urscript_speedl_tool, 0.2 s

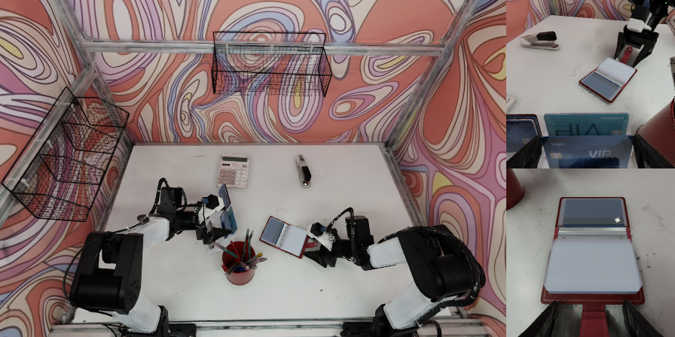R 200 878 382, -74 59 33, 41 1 91, 60. L -81 778 425, 88 41 25, 27 1 -96, 85. Camera 891, 1 77 63, 100 -1 0

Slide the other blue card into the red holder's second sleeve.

speedl(in_tool([0.005, 0.001, 0.003, 0.02, 0.03, -0.02]), a=5) # right
rq_move(92) # right
speedl(in_tool([0.087, 0.000, -0.004, 0.00, 0.00, 0.00]), a=5) # left
rq_move(35) # left
